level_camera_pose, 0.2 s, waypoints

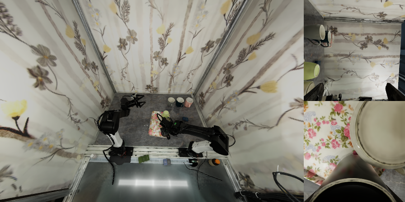R 148 806 317, -11 95 30, 94 0 33, 80. L -69 622 552, 92 -9 37, -10 -99 2, 86. Camera 877, 1 76 65, 100 -2 0
R537701329489595530594500533080 L483655388592491537490401502086

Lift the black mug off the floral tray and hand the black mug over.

R537695325487596526594504533039 L485655388592491539490401502062
